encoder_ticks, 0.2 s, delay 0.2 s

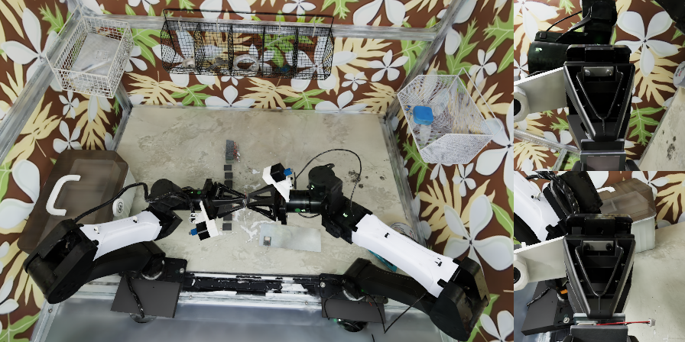R joints 47 58 38 6 -40 5, 137 13 278, 0 98 -19, 96 -5 -26, 28. L joints -35 59 13 64 53 61, 138 43 274, 1 -99 17, -27 -16 -95, 22. Camera -169 -16 926, 52 3 -85, 9 -100 2
2588,2709,2482,2118,1590,2109,28,1644,2721,2191,2775,2646,2743,22

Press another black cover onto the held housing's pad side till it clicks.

2620,2744,2485,2157,1624,2120,15,1644,2722,2191,2777,2648,2743,9
